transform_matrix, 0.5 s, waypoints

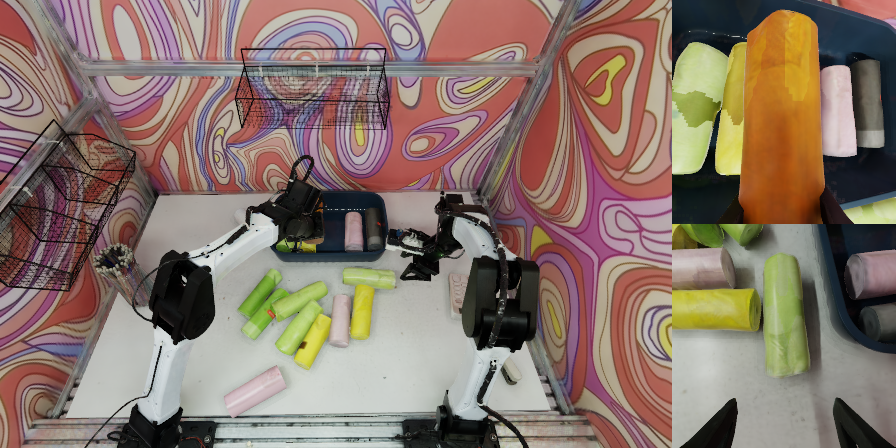R 376 -243 107, 8 54 -84, 99 -16 -1, 68. L 486 0 124, 54 -23 -81, -1 -96 27, 35. Camera -119 -61 885, 63 0 -77, -1 -100 0
right matrix: 0.135 0.988 0.080 0.376 0.830 -0.157 0.535 -0.243 0.541 -0.005 -0.841 0.107; gripper: 0.068
left matrix: 0.844 -0.007 0.536 0.486 0.141 -0.962 -0.235 0.000 0.517 0.274 -0.811 0.124; gripper: 0.035

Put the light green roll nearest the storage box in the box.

right matrix: 0.138 0.987 0.082 0.395 0.833 -0.161 0.530 -0.192 0.536 -0.005 -0.844 0.055; gripper: 0.073
left matrix: 0.845 -0.009 0.535 0.532 0.140 -0.961 -0.237 -0.020 0.516 0.276 -0.811 0.076; gripper: 0.000
